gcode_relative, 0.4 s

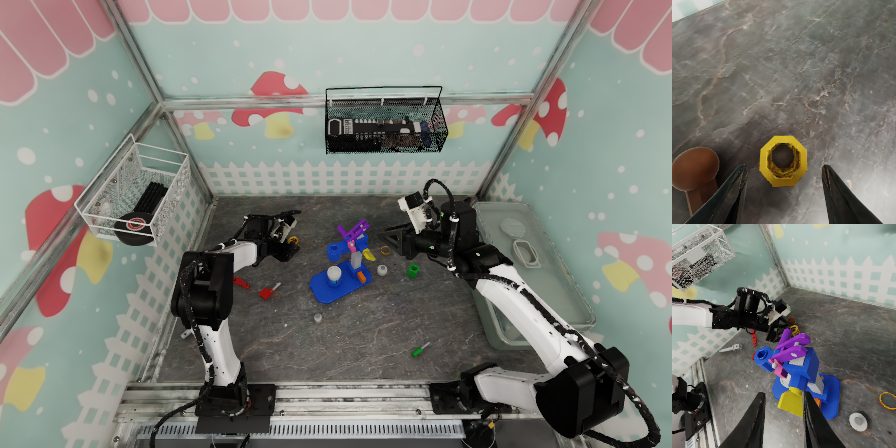R 327 -87 291, 48 79 -37, 70 -60 -39, 27. L 467 205 46, 56 -43 -71, -59 -80 3, 57. Camera -115 47 883, 63 -1 -78, -1 -100 0

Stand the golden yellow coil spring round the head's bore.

T2 G91 G1 X3.9 Y-4.1 Z-7.3 A0.0 B0.6 C-0.2 S57.6
